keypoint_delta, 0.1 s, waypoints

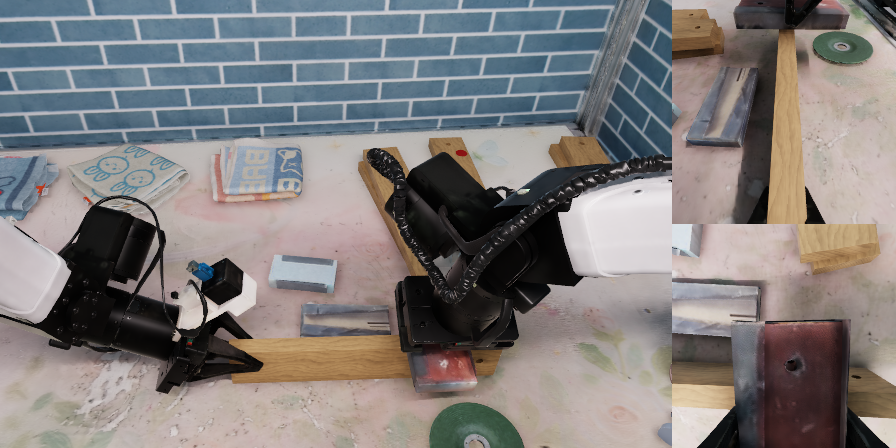R 120 483 374, -8 93 36, 99 5 10, 62. L -79 521 369, 87 48 5, 6 0 -100, 18. Camera 561, 2 66 75, 100 -3 0

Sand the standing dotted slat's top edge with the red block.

R432509492556507501476497491 L499501500501498519503498483
